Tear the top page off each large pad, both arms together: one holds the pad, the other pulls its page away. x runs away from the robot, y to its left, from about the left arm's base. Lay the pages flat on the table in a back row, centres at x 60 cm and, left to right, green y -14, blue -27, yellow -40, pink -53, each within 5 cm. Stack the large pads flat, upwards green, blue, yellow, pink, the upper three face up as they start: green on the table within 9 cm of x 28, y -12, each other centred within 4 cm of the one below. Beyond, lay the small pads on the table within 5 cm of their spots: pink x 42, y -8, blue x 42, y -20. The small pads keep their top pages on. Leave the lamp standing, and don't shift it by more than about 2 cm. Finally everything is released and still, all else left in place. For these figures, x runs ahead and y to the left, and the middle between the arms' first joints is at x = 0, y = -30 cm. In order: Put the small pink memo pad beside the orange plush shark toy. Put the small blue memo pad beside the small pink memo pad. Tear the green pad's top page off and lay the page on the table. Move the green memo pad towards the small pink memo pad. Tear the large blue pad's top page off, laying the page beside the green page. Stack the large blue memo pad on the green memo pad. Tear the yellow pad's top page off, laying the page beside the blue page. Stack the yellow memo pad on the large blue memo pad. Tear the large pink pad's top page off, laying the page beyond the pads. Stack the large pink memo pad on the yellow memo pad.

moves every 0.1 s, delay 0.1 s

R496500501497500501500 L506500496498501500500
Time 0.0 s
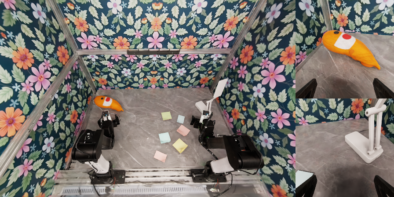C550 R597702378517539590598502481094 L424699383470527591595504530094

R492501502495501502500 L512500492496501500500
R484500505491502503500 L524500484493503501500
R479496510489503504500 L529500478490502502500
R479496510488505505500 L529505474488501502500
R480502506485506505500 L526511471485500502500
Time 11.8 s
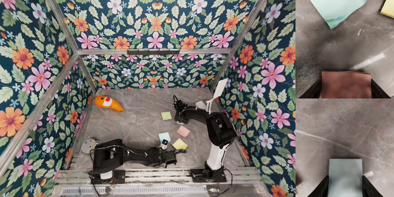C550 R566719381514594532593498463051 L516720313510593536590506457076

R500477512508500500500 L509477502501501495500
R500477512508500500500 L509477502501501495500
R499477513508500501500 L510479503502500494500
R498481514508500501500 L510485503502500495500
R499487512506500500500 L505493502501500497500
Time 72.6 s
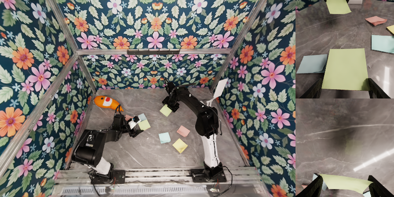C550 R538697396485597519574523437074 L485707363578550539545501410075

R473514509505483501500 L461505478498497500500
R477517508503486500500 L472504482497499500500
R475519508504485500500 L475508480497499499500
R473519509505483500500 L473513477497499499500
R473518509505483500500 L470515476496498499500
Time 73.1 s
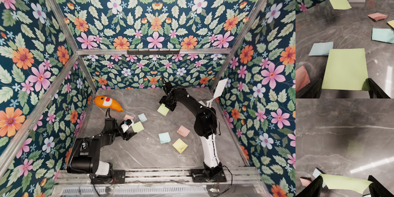C550 R533696398482596523582527450074 L473708359575549544550502413075

R469518511507479499500 L477514481497499499500
R465519512508477499500 L487513485498501498500
R462518514510475499500 L495510487498501498500
R460518514511474498500 L499508490497501498500
R460517515512473498500 L501504493497501498500
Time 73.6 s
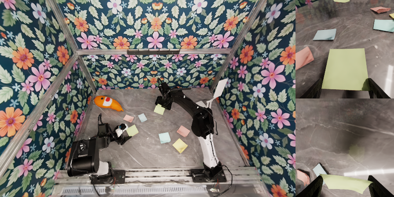C550 R524697400477593527592530474074 L464712354573550547553502415075

R460517515513473497500 L501502496498501498500
R461518515514474497500 L500503496497501498500
R460518515514474496500 L500503497497500498500
R460518516515474496500 L500503497497500498500
R460518517515475495500 L501502497497500499500
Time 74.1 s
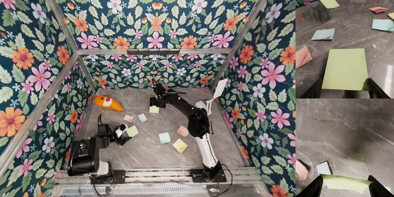C550 R511697404470589534596528511074 L465713353574549546552501415075

R461519516516475495500 L500502498
R461519516516476495500 L500501498
R463520515516477494500
R465519515515479495500
R469518513513482496500
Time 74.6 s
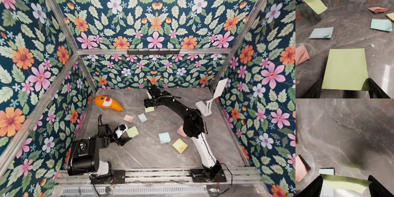C550 R500699408466585541590517540074 L465713352575550545552499415075

R473518512512485496500
R476517511510487497500
R478518509509488497500
R478518508508489498500
R479519507507490498500 L500499502
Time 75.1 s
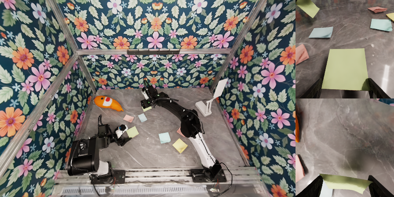C550 R495699411463582544584508554074 L465713352575550544552498415075

R479519507507490498500
R479519507508490498500
R482519505506492498500
R484518504504494499500
R487519503502496500500
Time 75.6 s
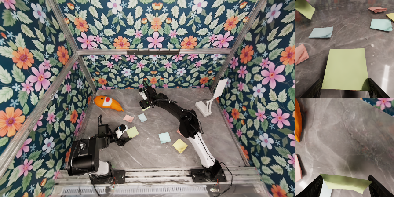C550 R492699412462580547579502561074 L465713352575550544552498415075

R488520503501497500500
R488520503
R489520503
R490518502
R493510500
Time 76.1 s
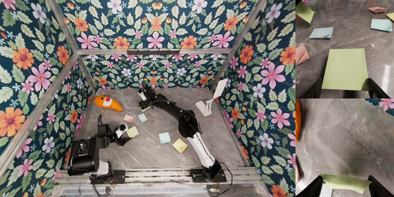C550 R490703413462580547578501563074 L465713353574549545552499415075

R496501500
R498495501
R499495501
R500496501
R501497500
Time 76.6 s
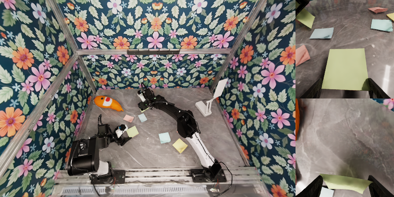C550 R489705413461579547577501563074 L465713353574549545552499415075

R501497500
R501499500
R501499499
R501499500
R501499499
R501499499
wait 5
R499503502 L500503500
R497507505 L499506500
R490514513504500503500 L499512500
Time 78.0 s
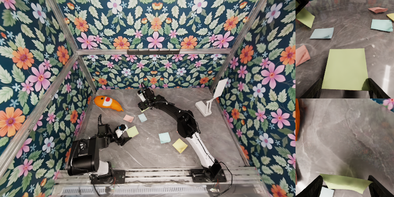C550 R489704413461579547577501563074 L465713353574549545552499415075

R485525519506500505500 L500517499
R480536525509500508500 L500517498
R477539529512500510500 L500515497
R476534530515500512500 L500510496
R477526529515500513500 L501507496
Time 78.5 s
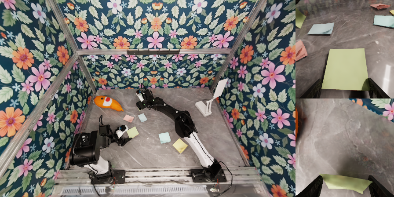C550 R483708420455570555577501563074 L465718354575549545552499415075

R482523523512500510500 L501506495
R485523519510500508500 L501506494
R488521516509500507500 L501506493
R489519514508500506500 L501506492
R491515511507500505500 L501506492
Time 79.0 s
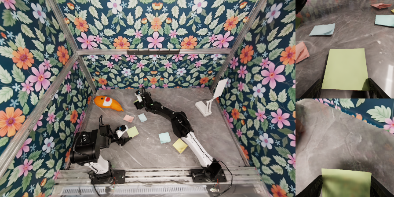C550 R477713428447556564578501563074 L465718354574549546552501415075

R492513510506500504500 L500506493498500500509
R493513510505500504500 L500503497
R492514510505500504500 L500502499
R494515508505500504500
R495516507504500503500 L500500500500500500519
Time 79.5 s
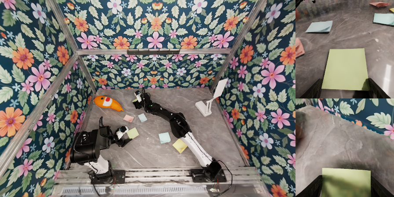C550 R475714432445549568578500563074 L465719353574549545552499415075

R495517506503500502500 L500500499500500500519
R497517504502500502509 L500500499500500500511
R498517502
R499517501
R499518500
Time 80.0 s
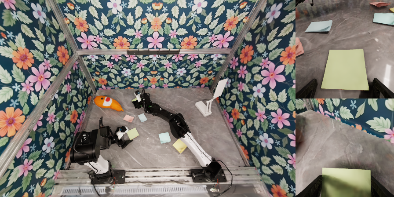C550 R474713433444546569578500563074 L465720353574549545552499415092

R500518500
R500517500500500500520
R500517500500500499520
R501516499499500499511
R501509499
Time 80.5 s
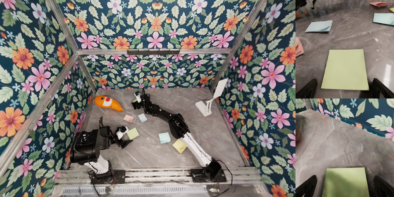C550 R473718433444546569578500563094 L465719353574549545552499415092

hold
R500497500
R500497500
R500497500
R500497500
R500497500
R500497500
R500497500
R500497500
R500497500
R500498500
R500498500
R500498500
R500498500
R500498500
R500489499 L500493500
R501481499499500499500 L501486500499499500500
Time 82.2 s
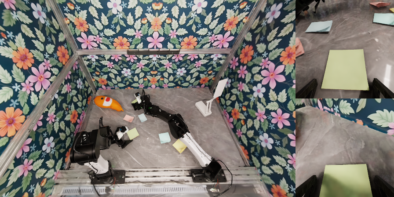C550 R474719433444546569578500563094 L465719353574549545552499415092

R507465490493501498500 L508473498497494502500
R513449481488502496500 L514464495493489504500
R519446472486503496500 L523472491490485504500
R522448467486504498500 L524487487485481503500
R524464463485505497500 L522505486481477502500
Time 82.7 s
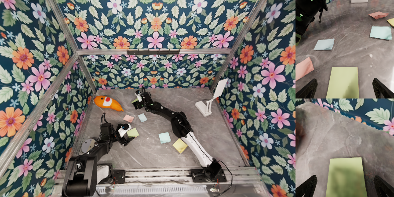C550 R479707426448557563579504561094 L473703351570549552556508417092

R525484461484505496500 L519511489481474503500
R525497459483505495500 L518509494486473504500
R526501457483505495500 L517508498489472504500
R518496468488504497500 L506507504492475503500
R518489469490505498500 L506503507495474502500
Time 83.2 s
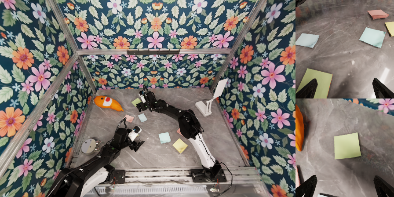C550 R489706411456573552583510556094 L486706341559562552567498426092

R519486468490505498500 L511499508498473502500
R524488462488506496500 L523496503499475502500
R518487471491505497500 L516490509501477500500
R520489470491505497500 L514488512503475499500
R523494467490506496500 L516489509503474499500
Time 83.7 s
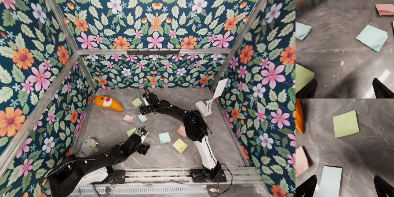C550 R496704400461580545585514550094 L493709339543567560581500442092

R528497460487507494500 L526491502503475500500
R520493470490506496500 L518490505503479499500
R520492469491506496500 L515490506505477498500
R523494466490506495500 L515492505505476498500
R529497459487507493500 L524494499505476499500
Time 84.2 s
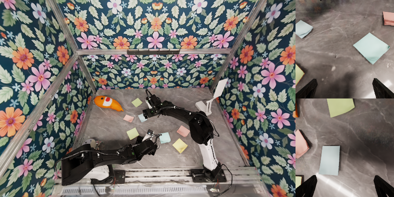C550 R503704388467587536589515543094 L502708336532568566589502455092

R522495468490506494500 L518493501505480499500
R523495468490506494500 L515493502506479499500
R526496464489506493500 L515494500507479500500
R531498458487507492500 L522496497507478501500
R524496466490506494500 L515496497507482500500
